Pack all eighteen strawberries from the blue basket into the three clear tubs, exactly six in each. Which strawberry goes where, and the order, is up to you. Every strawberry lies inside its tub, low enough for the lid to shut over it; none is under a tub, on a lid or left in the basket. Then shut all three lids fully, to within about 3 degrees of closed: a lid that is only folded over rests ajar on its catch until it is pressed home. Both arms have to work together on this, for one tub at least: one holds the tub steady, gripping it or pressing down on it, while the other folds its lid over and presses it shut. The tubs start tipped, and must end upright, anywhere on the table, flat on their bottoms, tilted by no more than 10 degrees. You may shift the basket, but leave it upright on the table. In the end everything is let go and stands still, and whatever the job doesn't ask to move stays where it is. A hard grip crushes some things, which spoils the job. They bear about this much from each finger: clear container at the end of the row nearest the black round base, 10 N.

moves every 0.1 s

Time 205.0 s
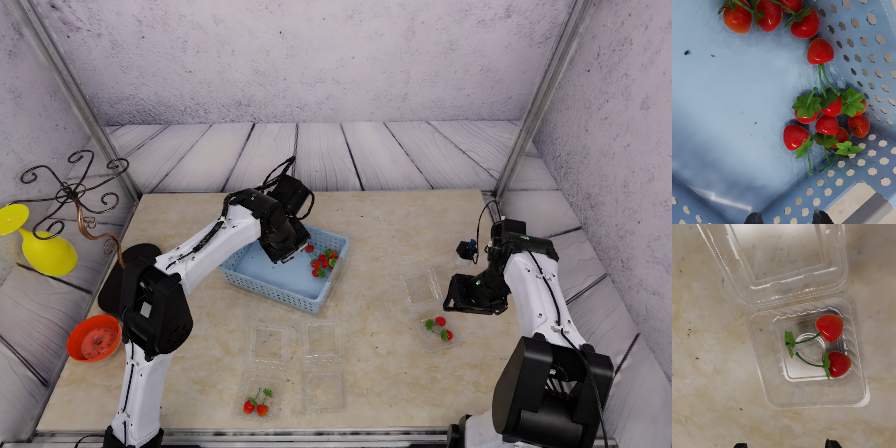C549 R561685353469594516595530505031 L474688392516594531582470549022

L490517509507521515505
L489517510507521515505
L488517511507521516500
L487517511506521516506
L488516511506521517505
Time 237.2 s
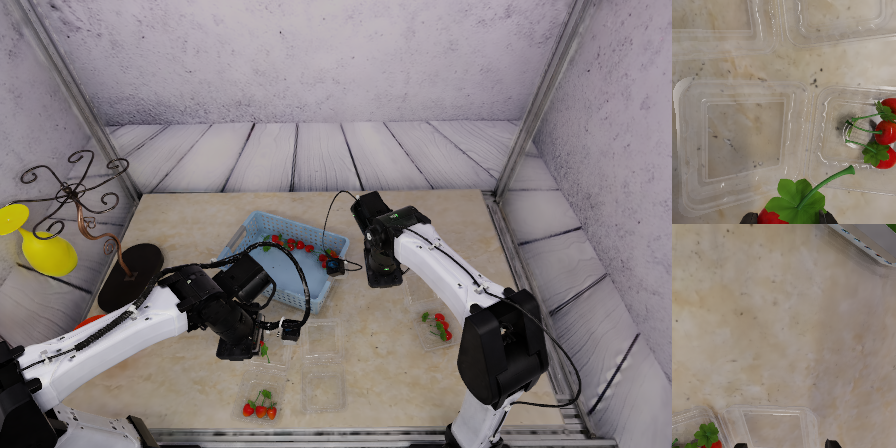C549 R520682373499596530492470595031 L458686329521598507492509401024

R459496536519516507500 L474504462503507511490
R458496536519516509500 L478504471502504509490
R457496536519517510500 L481505481501500508490
R456495536520517512500 L485505491501498506490
R456493536520518513500 L487506496500497506490
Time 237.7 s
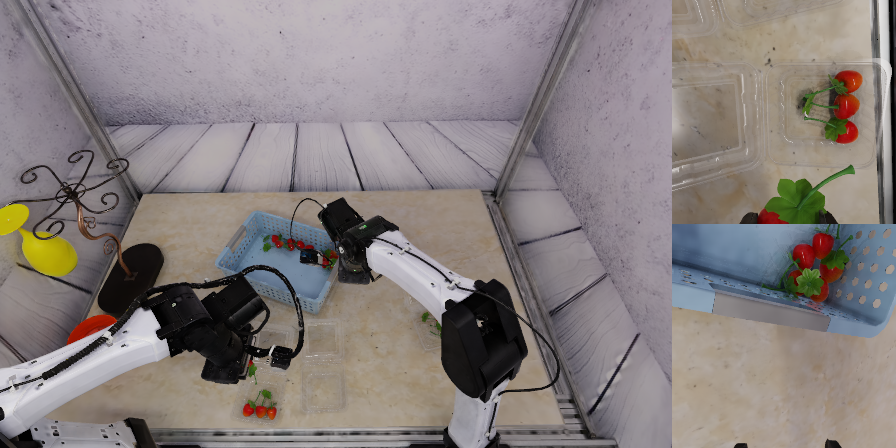C549 R507684381499589546509454588031 L454686321517598507485510402024

R455494536520518515500 L489506497501497505490
R455494536520518516500 L490505498501497504490
R455497536520518517500 L491505498501498504490
R455498535520519519500 L491504498501498504490
R455501535521519520500 L493503498501498503490
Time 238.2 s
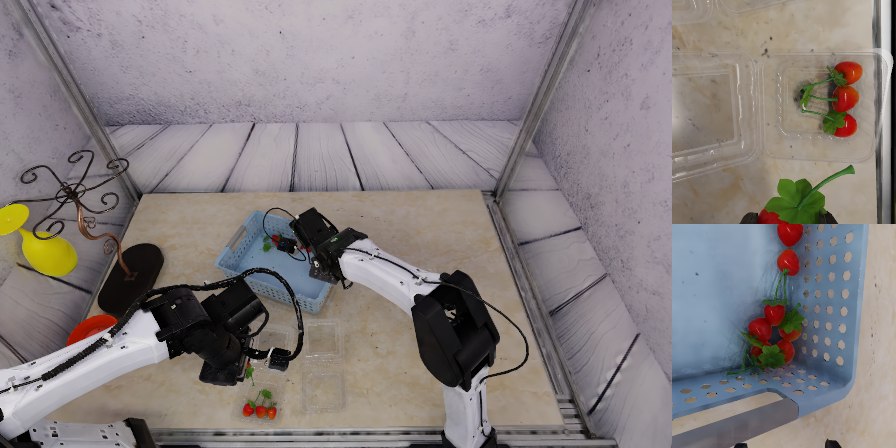C549 R493687389498579561532443576031 L452686320514599508486510402024

R456502534521519522500 L495502499
R457504533521519523500 L497501499
R459507531520519524500
R463510528518517522500
R468509525515513519500
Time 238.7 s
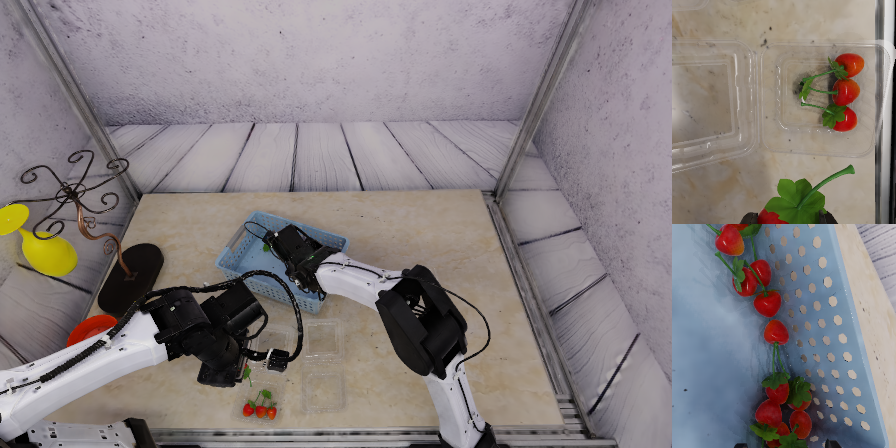C549 R481695396497568573556440558031 L451687320513599509487511401024

R473506522513511516500
R479498518511508512500
R480496516510505510500
R481496514509503508500
R481498513508502506500
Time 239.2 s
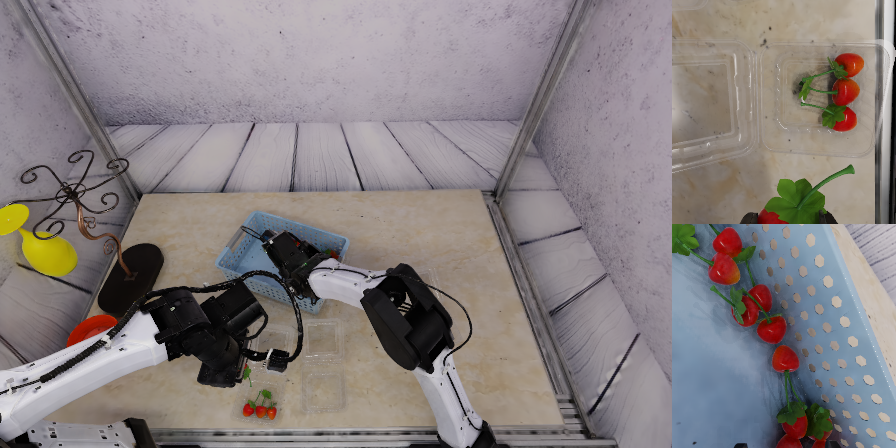C549 R477699399497563577564442550031 L451687320513599509487511401024

R482501511506502505500
R482501510506502505500
R482500510506502505500
R483501510506502505500
R484500510506501504500
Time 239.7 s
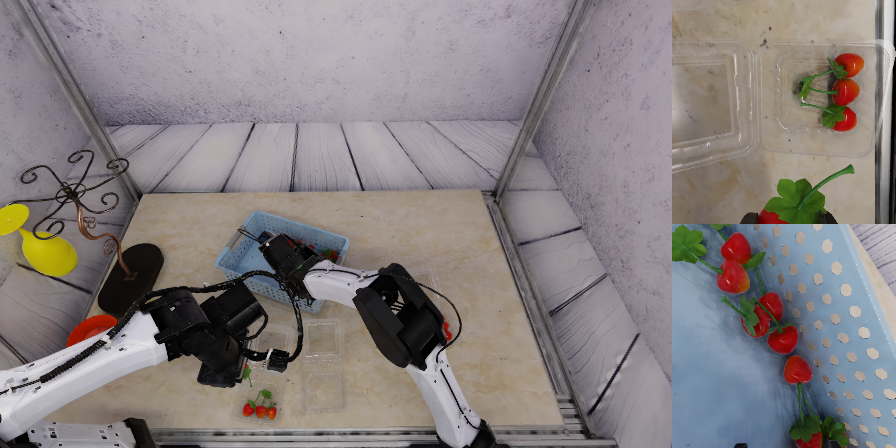C549 R475702400497563578564442550031 L451687320513599509487511401024

R486498508505501504500
R487496508505501504500
R487494508506501504500
R488495507505501504500
R488496507505501504500
